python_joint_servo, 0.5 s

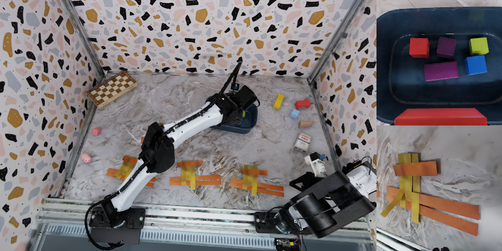R joints -61 71 38 -79 -32 -56, 121 -341 94, 31 54 -78, -9 -80 -59, 0. L joints -54 138 135 -58 -24 -35, 397 -115 144, 58 -11 -80, -20 -98 -2, 59. Camera -143 18 893, 54 3 -84, 3 -100 -2
right.servo_j([-1.072, 1.245, 0.662, -1.387, -0.559, -0.980])
right.gripper.move(0.000)
left.servo_j([-0.937, 2.412, 2.349, -1.008, -0.417, -0.617])
left.gripper.move(0.059)

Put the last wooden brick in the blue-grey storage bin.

right.servo_j([-1.073, 1.244, 0.662, -1.387, -0.566, -0.980])
left.servo_j([-0.903, 2.513, 2.406, -0.957, -0.387, -0.571])
left.gripper.move(0.048)
